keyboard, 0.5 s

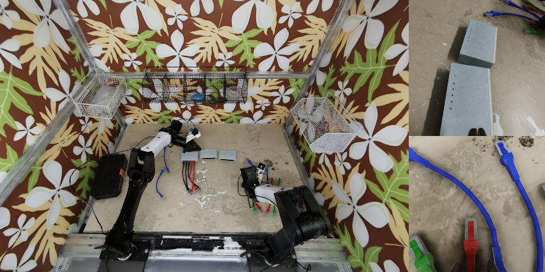R 252 863 413, 33 76 56, 86 0 -51, 24. L -46 815 602, 87 48 -10, 4 -26 -96, 0. Camera 886, -1 76 65, 100 2 0

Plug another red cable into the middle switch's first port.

R> d1 f2 w1 L> f1
